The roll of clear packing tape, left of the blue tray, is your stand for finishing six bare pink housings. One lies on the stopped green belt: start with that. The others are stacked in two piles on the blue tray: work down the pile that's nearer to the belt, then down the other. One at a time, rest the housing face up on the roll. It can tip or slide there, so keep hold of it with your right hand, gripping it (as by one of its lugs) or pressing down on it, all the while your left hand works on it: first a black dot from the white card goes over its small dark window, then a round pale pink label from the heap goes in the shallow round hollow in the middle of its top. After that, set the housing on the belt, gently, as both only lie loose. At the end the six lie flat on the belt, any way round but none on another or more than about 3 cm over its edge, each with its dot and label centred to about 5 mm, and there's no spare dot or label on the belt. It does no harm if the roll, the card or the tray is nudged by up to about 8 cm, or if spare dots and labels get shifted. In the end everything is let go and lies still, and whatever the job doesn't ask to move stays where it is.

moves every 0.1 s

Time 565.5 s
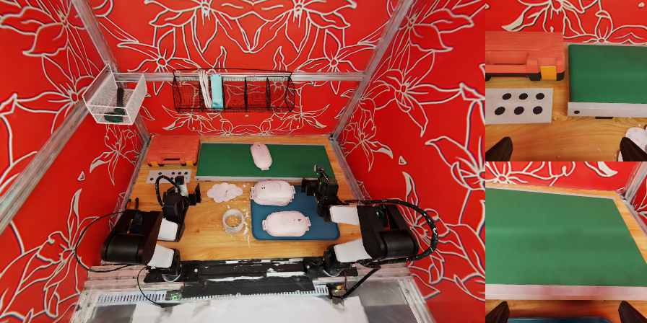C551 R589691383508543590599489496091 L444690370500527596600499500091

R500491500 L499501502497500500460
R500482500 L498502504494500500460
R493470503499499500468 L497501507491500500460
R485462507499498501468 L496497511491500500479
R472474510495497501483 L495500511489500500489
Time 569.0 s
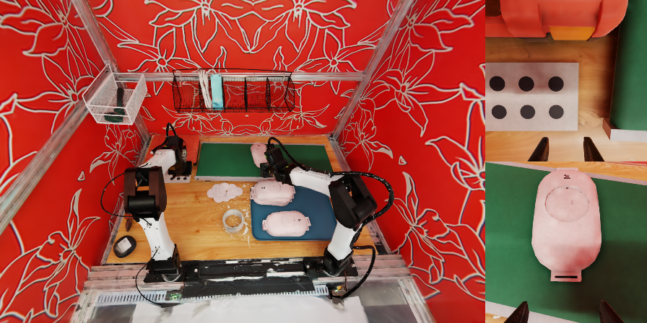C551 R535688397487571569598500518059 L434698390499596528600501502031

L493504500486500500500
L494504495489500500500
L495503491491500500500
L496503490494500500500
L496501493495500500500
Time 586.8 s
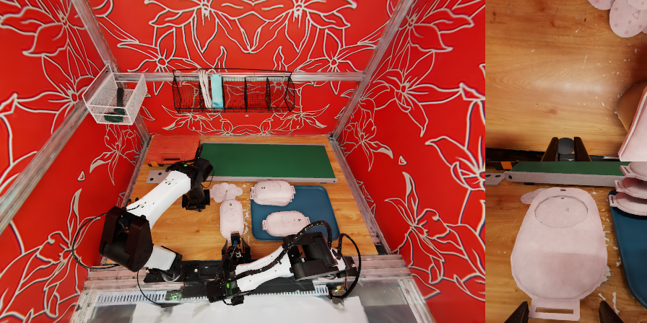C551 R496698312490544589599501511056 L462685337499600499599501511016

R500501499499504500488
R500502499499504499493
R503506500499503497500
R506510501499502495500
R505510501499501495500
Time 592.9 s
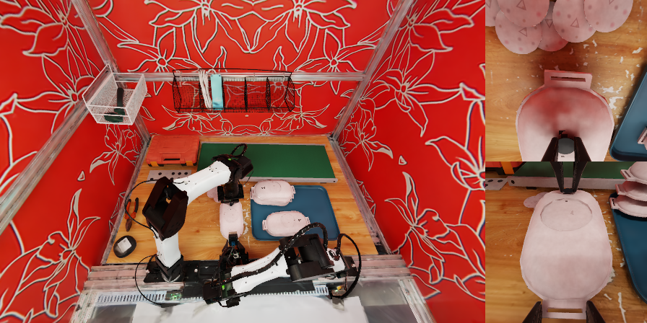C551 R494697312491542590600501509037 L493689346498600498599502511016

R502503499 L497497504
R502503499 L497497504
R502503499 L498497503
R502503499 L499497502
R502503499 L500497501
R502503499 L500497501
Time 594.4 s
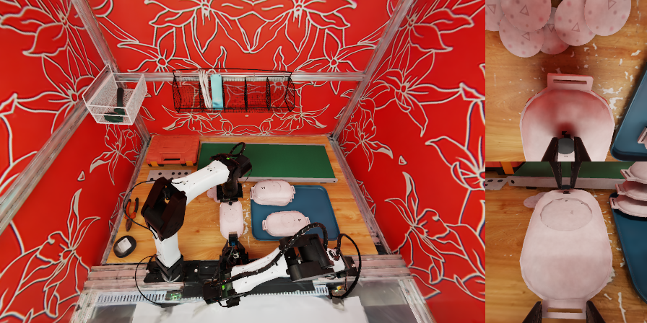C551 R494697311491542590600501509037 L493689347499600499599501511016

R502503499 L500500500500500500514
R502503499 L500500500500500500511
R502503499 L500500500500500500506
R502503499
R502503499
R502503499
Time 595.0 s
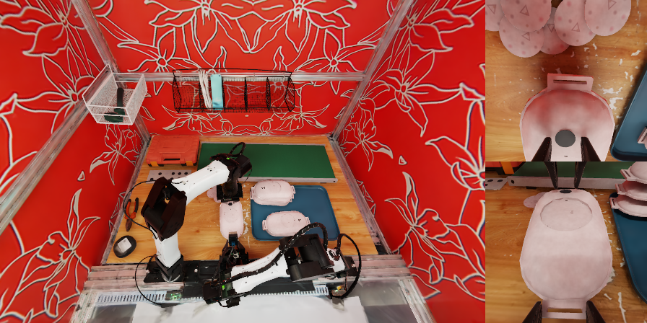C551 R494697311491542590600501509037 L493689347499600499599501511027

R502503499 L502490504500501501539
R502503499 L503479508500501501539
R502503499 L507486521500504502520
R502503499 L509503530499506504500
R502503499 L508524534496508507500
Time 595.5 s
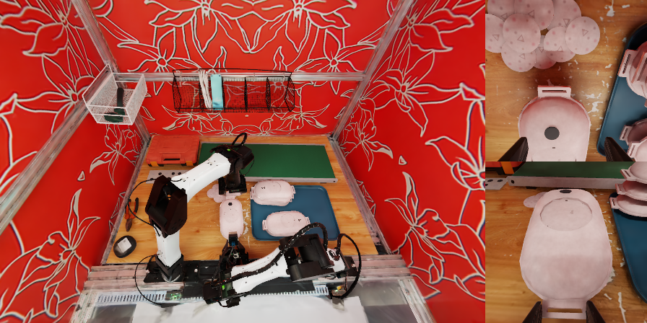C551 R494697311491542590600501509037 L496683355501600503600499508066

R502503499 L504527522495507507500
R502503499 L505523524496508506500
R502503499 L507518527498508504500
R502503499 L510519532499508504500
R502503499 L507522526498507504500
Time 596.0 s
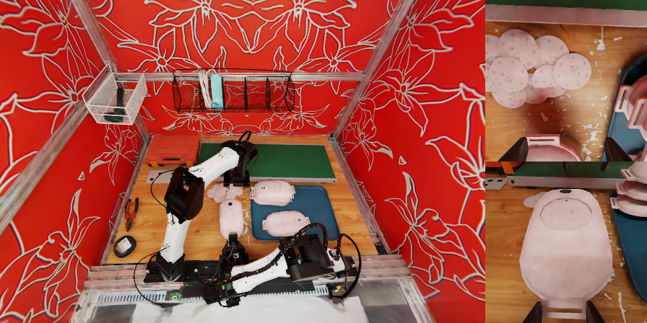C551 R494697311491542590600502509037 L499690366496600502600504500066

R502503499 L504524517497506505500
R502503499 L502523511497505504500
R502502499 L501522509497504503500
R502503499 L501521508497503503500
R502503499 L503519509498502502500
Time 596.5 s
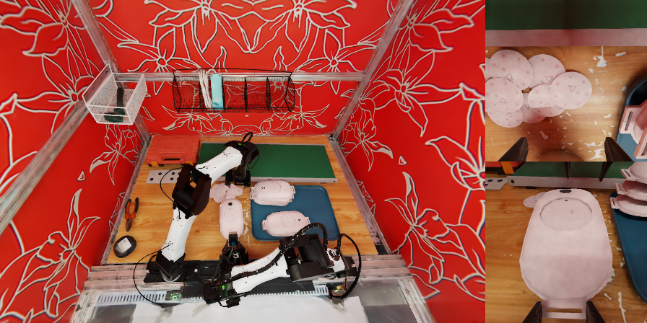C551 R494697311491542590600502509037 L500695369493600500600507496066

R502503499 L504518509
R502503499 L504518508
R502503499 L503518509499502501500
R502503499 L503518509
R502502499 L503516507
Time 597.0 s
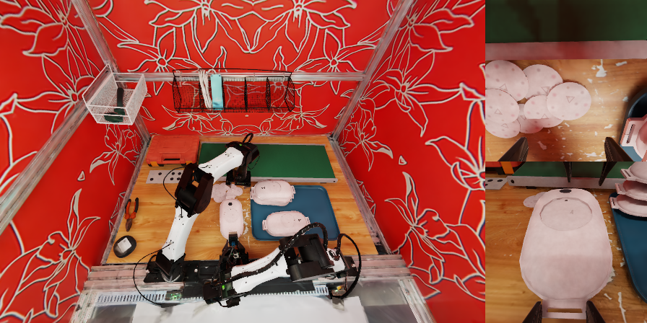C551 R494697311491542590600502509037 L500698371493600500600507495066

R502502499 L503514506
R502503499 L502512504
R502502499 L502511504
R502503499 L502512504
R502503499 L502511503
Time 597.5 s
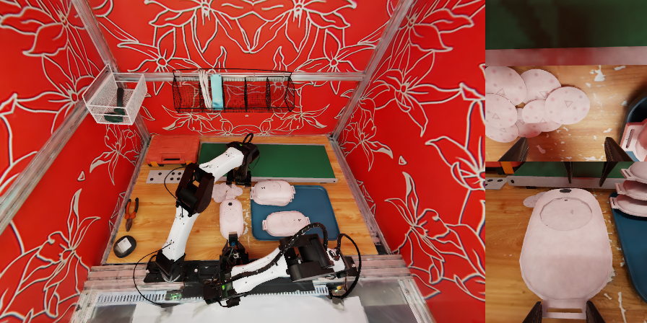C551 R494697311491542590600502509037 L501699372493600501600507494066

R502502499 L501510502
R502502499 L500506501
R502502499 L501502501
R502502499
R502502499
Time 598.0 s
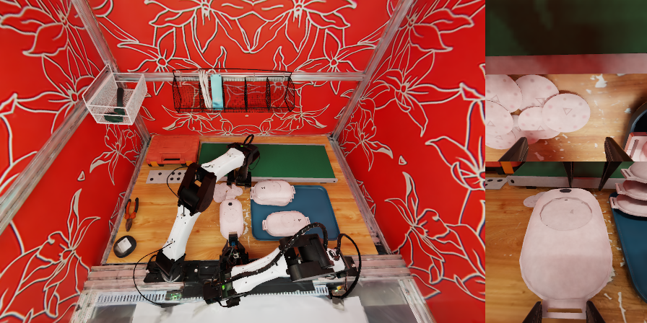C551 R494697311491542590600501509037 L501701372492600500599508494066

R502502499
R502502499
R502502500 L499506499
R502502499 L499511499
R502502499 L498516498
R502502499 L496521496
R502502499 L496518495
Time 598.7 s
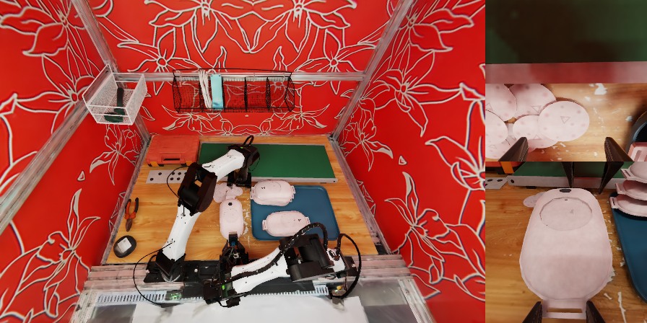C551 R494697311491543590600501509037 L501704373493600501600507494066

R502502500 L497516496
R502502500 L497514497
R502502499 L497511497
R502502499 L497512496
R502502500 L496513496
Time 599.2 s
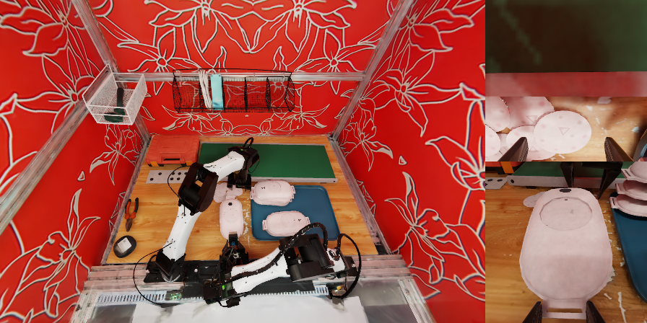C551 R494697311491543590600501509037 L501707373493600501600507494066

R502502499 L496512495498500502500
R502502499 L496513495498500502500
R502502499 L496514495
R502502499 L496512494
R502502500 L496510494
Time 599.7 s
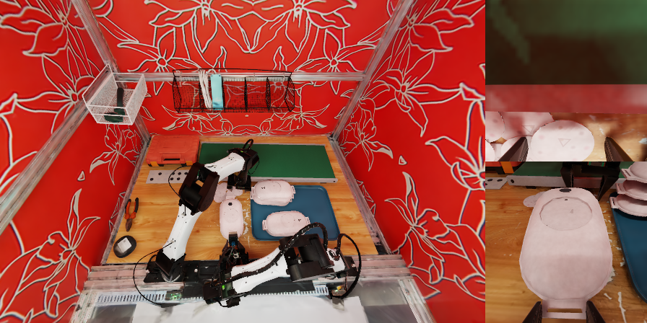C551 R494697311491543590600501509037 L501709373493600501600507494066

R502502499 L496508495
R502502499 L496508494
R502502499 L496508494497500502500
R502502499 L496508494497500502500
R502502499 L496507494
R501502499 L496507495498500501477
R501502499 L497507495498500501477
R502502499 L497507495498500501487
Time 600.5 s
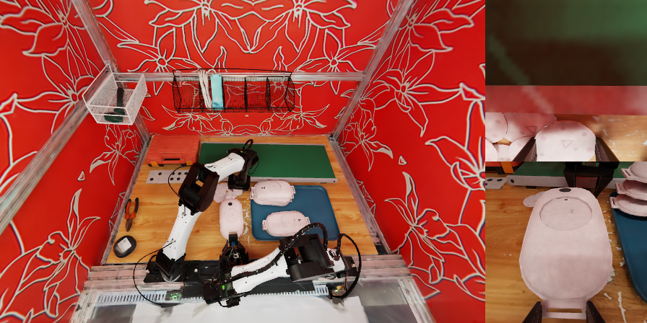C551 R494697311491543590600501509037 L500710373492600501599508494049

R502502500 L498507494497500501494
R501502499 L499507494497500501494
R501502500 L499507494497500501494
R501502500 L499507494497500501504
R501502499 L499507495
R501502499 L499507495
R502502499 L499507495
R501502499 L499507495
R501502500 L499507495
R501502500 L499507495
R501502500 L499507495
R501502499 L499507495
R501502499 L499507495
R501502500 L499507495
R502502500 L499507495
R501502499 L499507495
R501502499 L499494495
R501502500 L499482495
R501502500 L499465494
R501502500 L499448494
R501502500 L494439486501498498500
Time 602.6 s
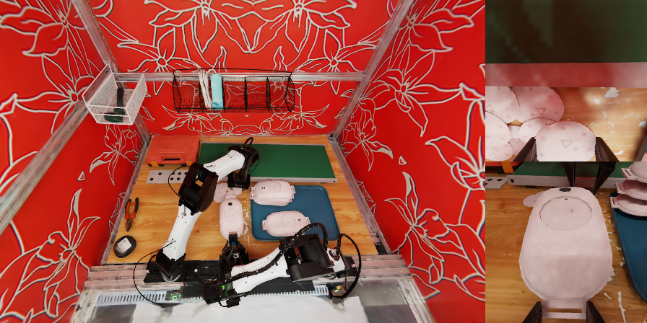C551 R494697311491543590600501509037 L500704372490600499599510493049

R502502499 L488435475502497497500
R501502500 L481443463503495496500
R501502500 L480450460504494495500
R501502499 L485463466505494495500
R501502500 L489472468505493494500
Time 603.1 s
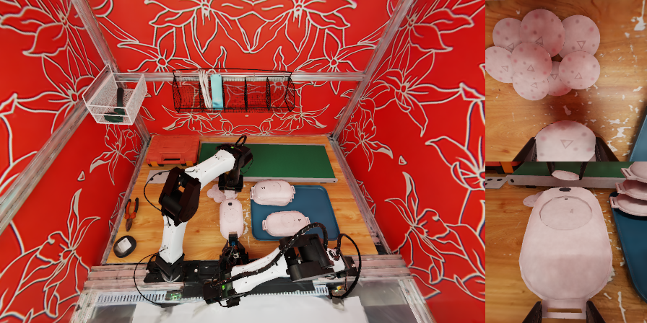C551 R494697311491543590600501509037 L490691359490599499599510498049

R501502500 L490476469507493494500
R501502500 L491476468507493493500
R501502500 L497474466508493492500
R501502499 L502474465509493492500
R501502500 L503477463508493492500
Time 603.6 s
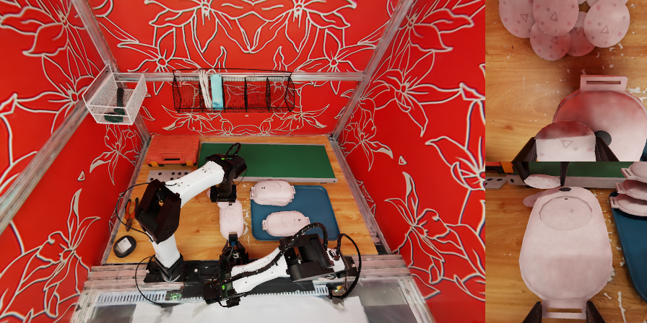C551 R494697311491543590600501509037 L485688344492600502600508504049

R501502500 L514481468507493493500
R501502499 L522483476506493494500
R501502499 L526486481505494494500
R501502500 L522487484504494495500
R501502500 L517487489504494495500
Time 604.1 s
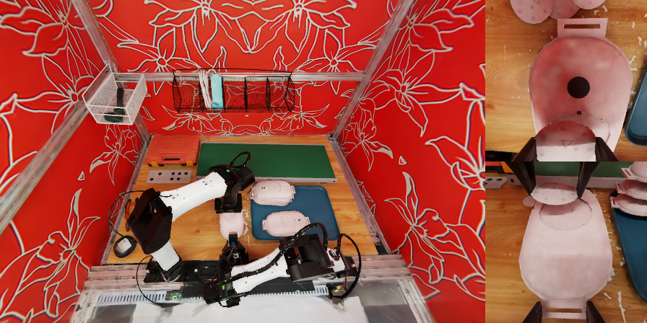C551 R494697311491543590600501509037 L492686334495600504600505507049

R501502499 L511491493504495496500
R501502500 L507494497504496496500
R501502500 L504496499503497496500
R501502499 L503496500503498496500
R501502500 L504495501504498496500
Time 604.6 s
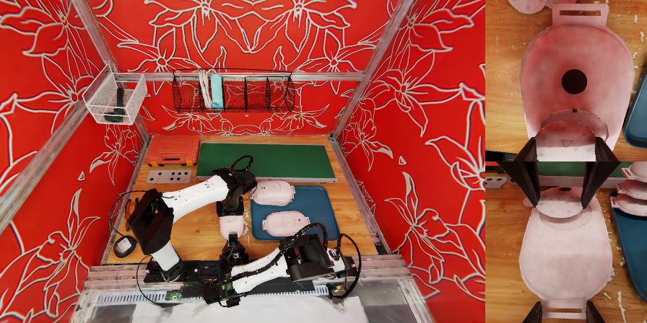C551 R494697311491543590600501509037 L493689333495600505599505510049

R501502500 L505494501504498496500
R501502500 L505493501503498496500
R501502500 L505492502503499496500
R501502500 L504492501503499497500
R501502500 L504493500503499497500
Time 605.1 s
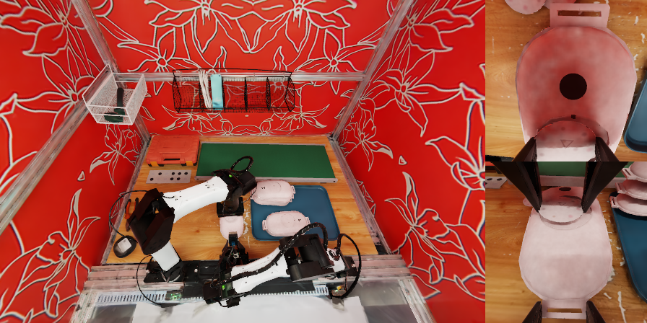C551 R494697311491543590600501509037 L493690333495600505599504510049

R501502500 L504494500503499497500
R501502500 L504494500503499497500
R501502499 L503493500502499497500
R501502500 L502493499502499498500
R501502500 L502493499502499498500
R501502500 L503493499502499498500
R501501500 L502493499502499498500
R501502500 L502493499502499498500
R501502500 L502493499502499498500
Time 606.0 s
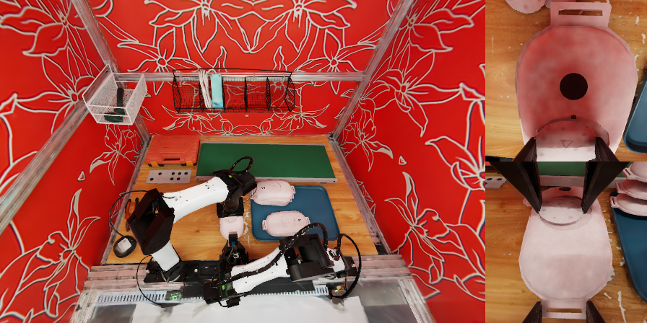C551 R494697311491543590600501509037 L493690333496600506599504511049

R501501500 L502494500
R501502500 L502494501
R501502500 L501496501
R501501500 L501498501
R501502500 L501498501
R501501500 L501498501
R501501500 L501498501
R501502500 L501498501
R501501500 L501499501
R501501500 L501499501
R501501500
R501502500
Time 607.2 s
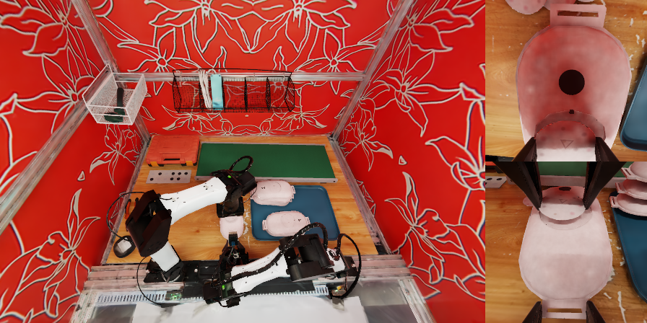C551 R494697311491543590600501509037 L493689333497600507599502512049

L501499501500500499514
L501499501500500499510
L501499501500500500505
R501501500
R501501500
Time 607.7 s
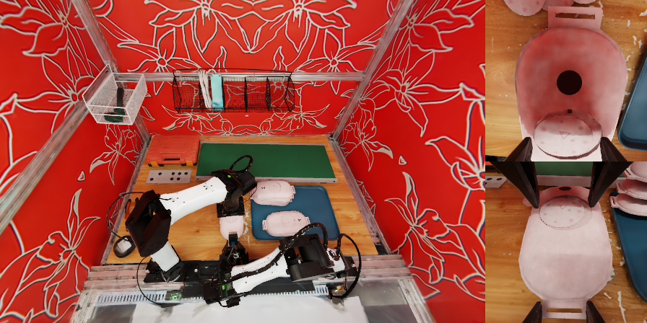C551 R494697311491543590600501509037 L494688333497600507599502512059

hold
R501501500
L497491500
L494480500
L479481500
L463487498
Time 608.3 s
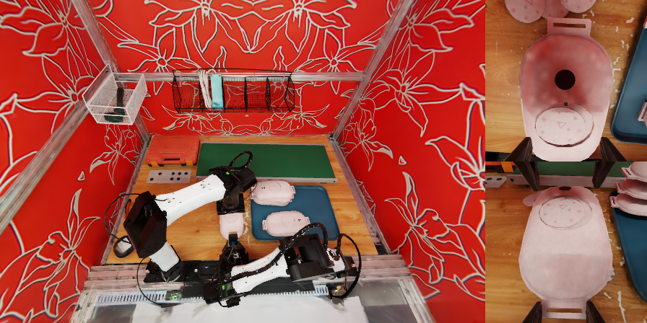C551 R494697311491543590600501509037 L493683335500600510599499512059

L449495496498501502500
L457503493496502503500
R501493501501501500490 L460506489495504504472
R501484503503501500490 L460507488495505503472
R501476504505501500490 L454507486495505502486
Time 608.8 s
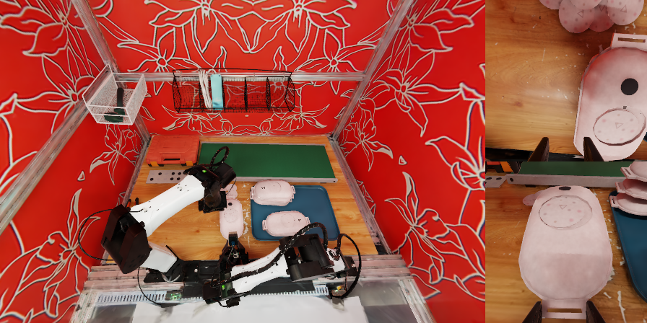C551 R494697311492544590600501509037 L476681335499599510599500514031

R501474505506501500490 L463506488495505501500
R499466512509500500490 L465506484494506501500
R496457519512499501490 L464508481493507501500
R493449525514499502490 L458508478492507501500
R492448526515498503490 L468506481493507500500
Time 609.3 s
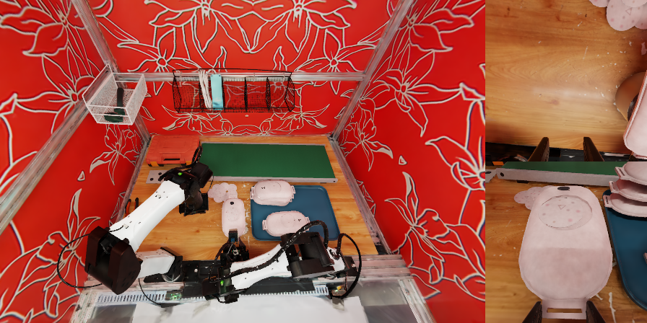C551 R496696314497547588600496505037 L460680331498600508599501513031

R486448528516497506490 L469506480493508500500
R480448528516495508490 L467508478492509500500
R477449527517494510490 L464509478492508500500
R476450531517494510490 L463508477492508500500
R475450533518495511490 L463507476492510499500
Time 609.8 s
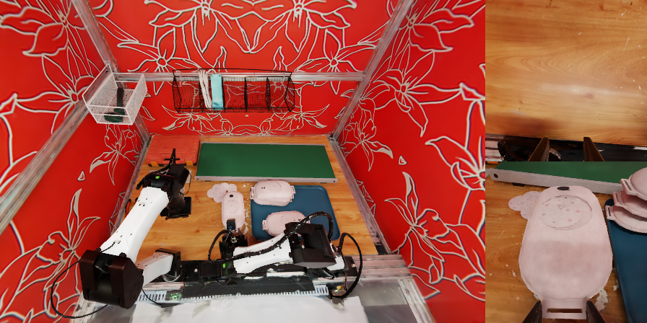C551 R495695322497549587599492508037 L445680327497600505599503510031

R476450529518496511490 L472507479493509499500
R474448533518496512490 L487507483494509498500
R474447537518497512490 L499507488494509498500
R473446545518498512490 L503508491495506497500
R473445551518499512490 L504507492495504497500
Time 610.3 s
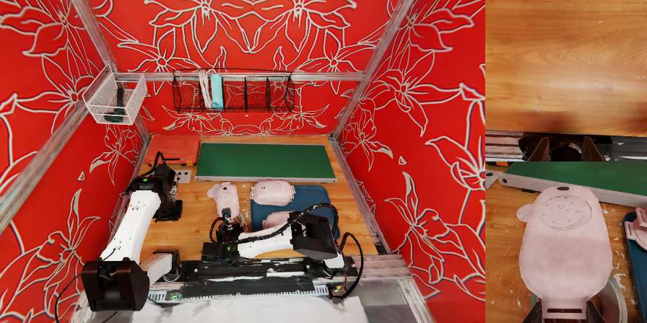C551 R490696333492550586599492514037 L438680324496600504600504504031

R477445540518501512490 L504508492495502497500
R478443539518501512490 L503507493496501497500
R477442542518502513490 L503506494496501498500
R476442548518503513490 L502504496497500498500
R482444541518505513490 L501503498
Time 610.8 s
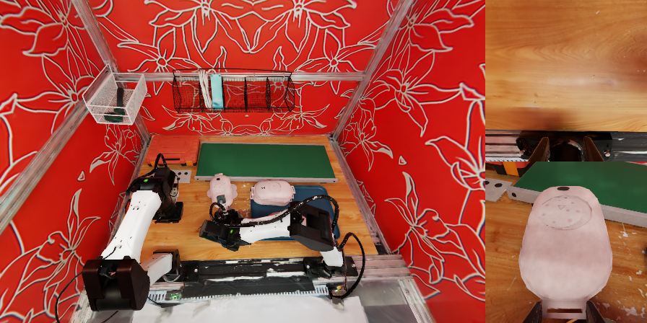C551 R484694346485551585597493521037 L439682322499600500600501502031

R482445543518506512490 L501502499
R478446544517506512490
R475447550516506512490
R480448545516507512490
R483449548516508512490
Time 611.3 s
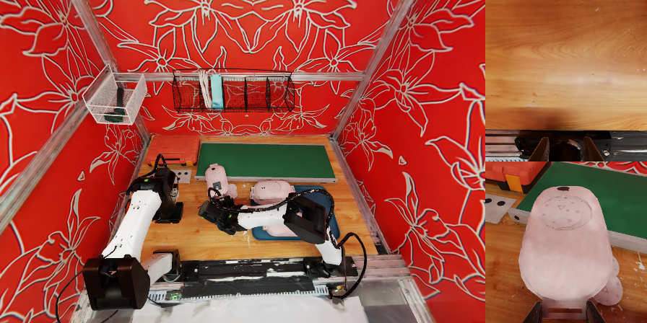C551 R479693359482550584597494525037 L439682322499600499600501502031

R482449548516507511490
R479449553516507512490
R483448546516508512490
R485447548516509511490
R484446549516508511490
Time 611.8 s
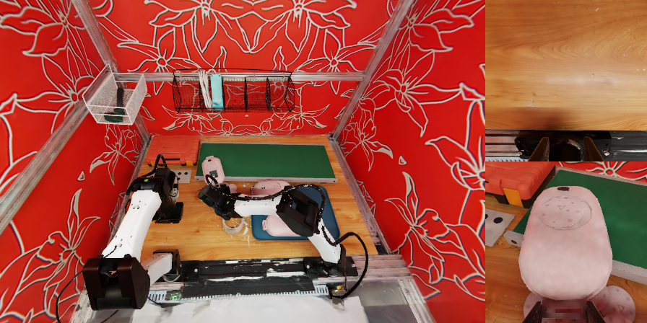C551 R473692373478550584596495528037 L439682322499600499600501502031

R481446554515508511490
R488448547515509510490
R490453548515509510490
R490457547514509508490
R487460549514509508490
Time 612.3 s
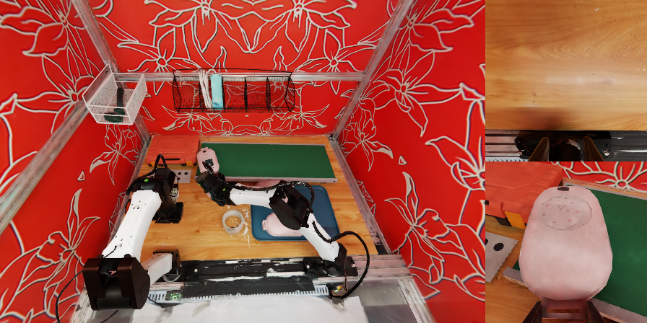C551 R466692387474550583595498531037 L439682322499600499600501502031

R491471544514510508490
R497480535514510508490
R500476525514510508490
R500473518513510508490
R501476513511510507490
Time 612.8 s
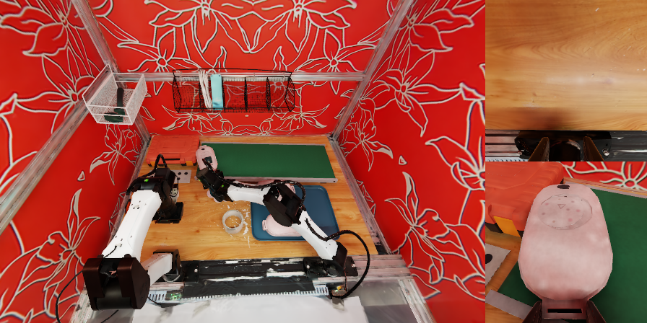C551 R464697394473549583595499531037 L439682322499600499600501502031

R503480511509510506490
R504484509508510505490
R505487507507510504490
R506492505506510503490
R507495504505510502490
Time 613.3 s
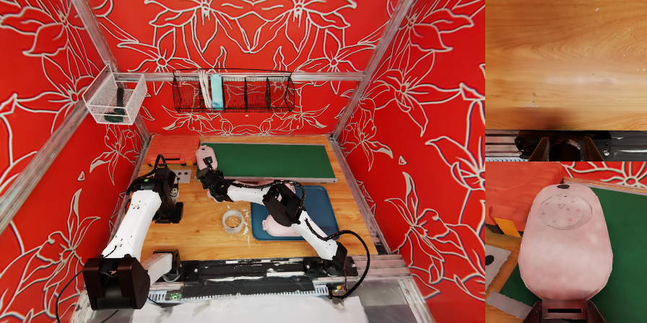C551 R464697394473549583595502530037 L439682322499600499600501502031

R507497504504510501490
R509499503504510500490
R509502503504510499490
R511504502503510498490
R511507502503510497490
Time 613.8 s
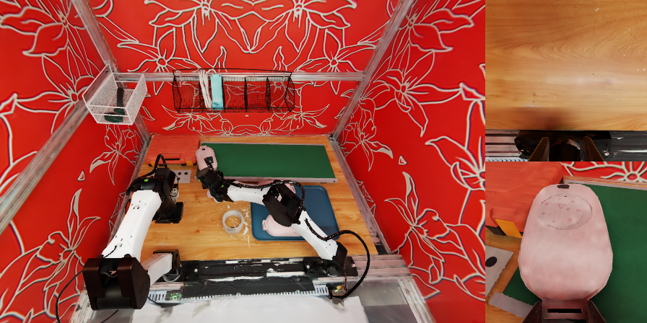C551 R463697394472549582595506529037 L439682322499600499600501502031

R512507502503509496490
R512507502503509495490
R512506502503509495490
R513506502504509494490
R513506502504509494490
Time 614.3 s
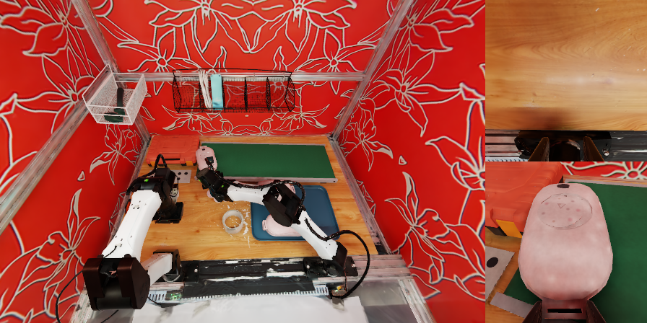C551 R463698394471550582595508529037 L439682322499600499600501502031

R513506502504509494490
R512505502504508494490
R512503503504508494490
R510497504504507496490
R510496504504506497490
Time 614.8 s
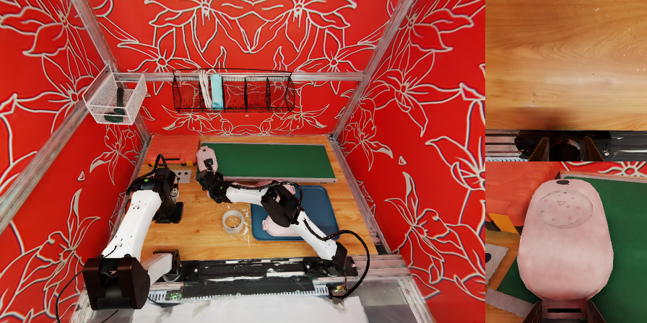C551 R463700393475550583596505527037 L439682322499600499600501502031

R510496504503506498490
R509496505503505498490
R508496505503505499490
R507496505502504500490
R505496504502503500490
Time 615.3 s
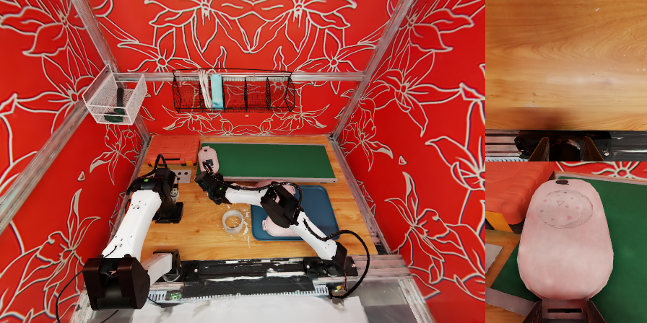C551 R465700393478549584597501524037 L439682322499600499600501502031

R502496503
R502497503
R501497504
R501497504
R501497503
R501497503
R501497503
R501497503
R501497503
R501497503
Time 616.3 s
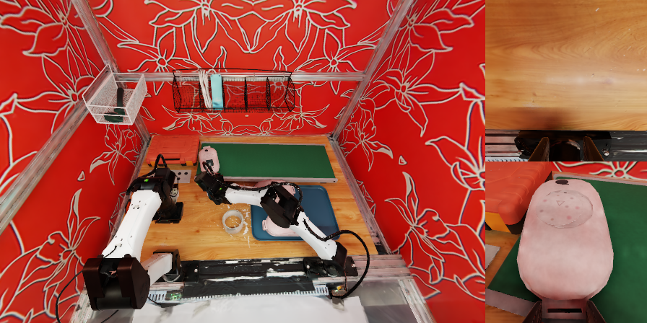C551 R465700393480549585597501523037 L439682322499600499600501502031

R500497503
R499497502
R499497502
R499497502
R499497502
R499497502
R499497502
R499497502
R499485503501499502490
R498473503502499502490
R497458502504499502490
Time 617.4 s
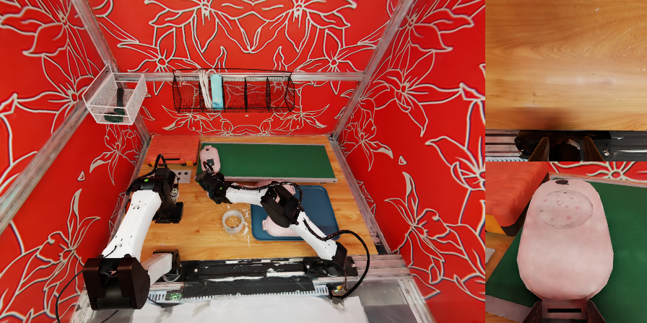C551 R466700394481549585598500522037 L439682322499600499600501502031

R496444500505499503490
R496439499505499504490
R500432487506498505490
R501426475507497508490
R494429474507496510490
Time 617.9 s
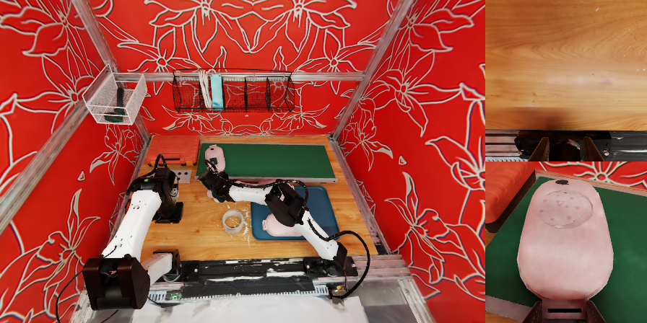C551 R474696393487550585598492520037 L439682322499600499600501502031

R487431477507495512490
R484442468506494513490
R490455455504493511490
R492458451504493511490
R491454450504493514490
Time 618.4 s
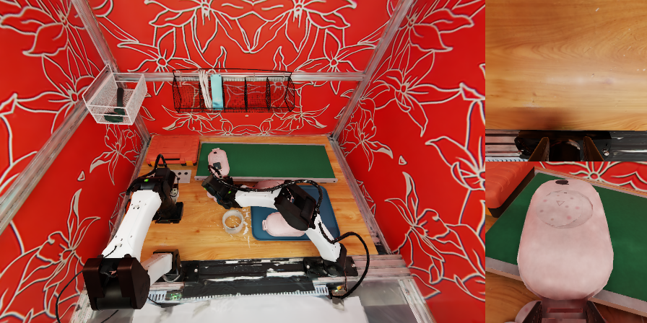C551 R479694382486551585597488523037 L439682322499600499600501502031

R491450452505493516490
R493450453505494517490
R493451453505495517490
R493455452504495516490
R494458452504495515490
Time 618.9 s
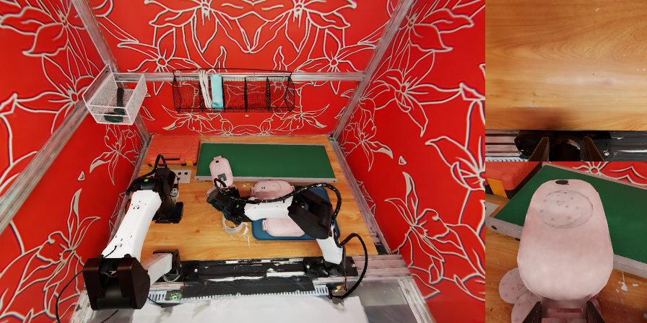C551 R485691366482551584596489527037 L439682322499600499600501502031

R497461452503495515490
R498463451503495515490
R499464453502496515490
R499465452502496515490
R500467451501496514490
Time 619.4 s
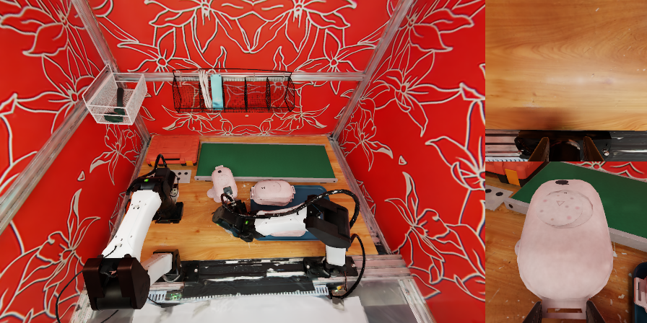C551 R491689350477550584595492531037 L439682322499600499600501502031

R503470452501496512490
R505472451500496511490
R507475451500497510490
R509476452499497510490
R510478451499497510490
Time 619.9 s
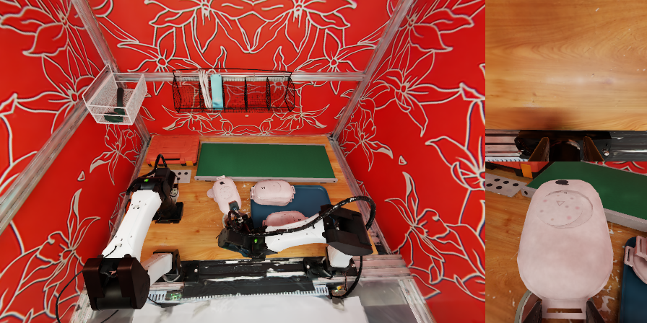C551 R496688333472549583593494535037 L439682322499600499600501502031

R512479451499497509490
R513480453499498508490
R513489456499498508490
R514498460498499507490
R511503471498500506490
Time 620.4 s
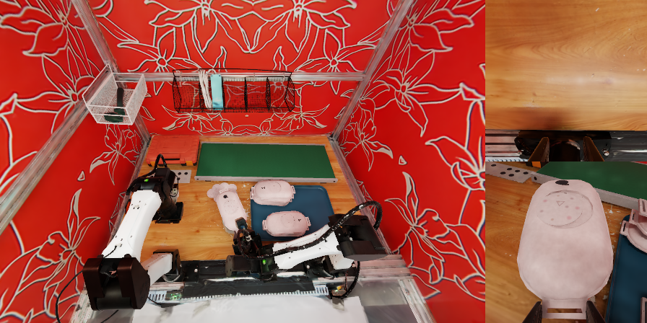C551 R502689318469550581592496538037 L439682322499600499600501502031

R505503480498500506490
R500501487498500506490
R499502487498499505490
R496502486497499505490 L511501502500495500500
R494501484497498505490 L522503504500491500500
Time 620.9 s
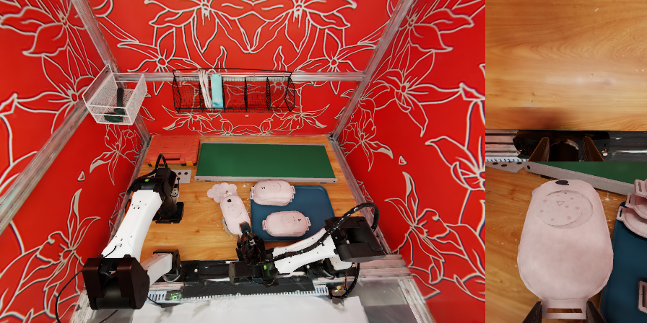C551 R504694316471551581593497536037 L441682322499600499600501503031

R494502484497498505490 L533505506500485500500
R494501483496497505490 L535506507501480500500
R494500484496497505490 L531505508502478500500
R494499484496497504490 L526504509502479499500
R493499484496497504490 L521503509502481499500
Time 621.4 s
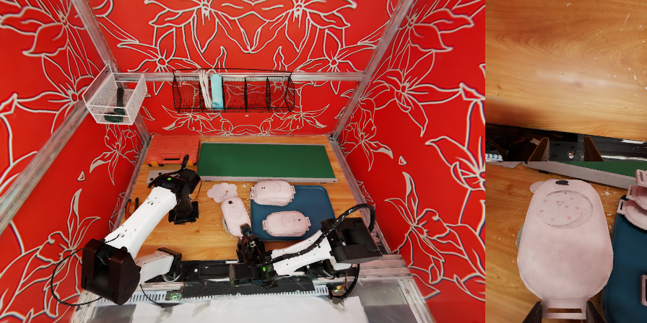C551 R505696315472552581594497535037 L454684323498600497598502518031

R493499484496496504490 L518502509502484499500
R493498484496496504490 L516502507502487499500
R493498484496496503490 L514501506502489499500
R493499484496496503490 L512501505502491499500
R493499484496496503490 L511501505501492499500
